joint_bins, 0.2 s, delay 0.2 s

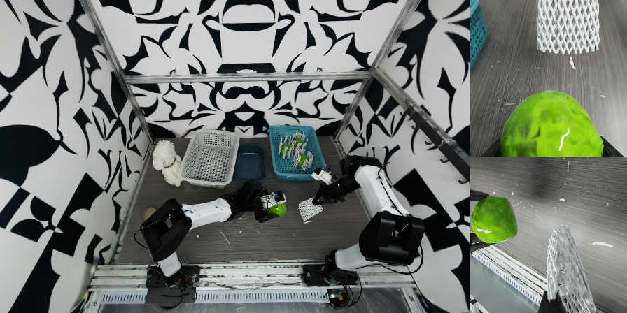R joints -11 86 74 -89 -31 -24, 229 -260 174, -5 54 -84, 16 -83 -54, 3. L joints -52 98 58 4 21 23, 230 -102 121, 15 -80 -58, -99 -12 -10, 67. Camera -127 63 907, 63 0 -78, -1 -100 0

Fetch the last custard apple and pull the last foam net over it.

128 128 128 128 128 129 0 126 130 136 113 122 129 158
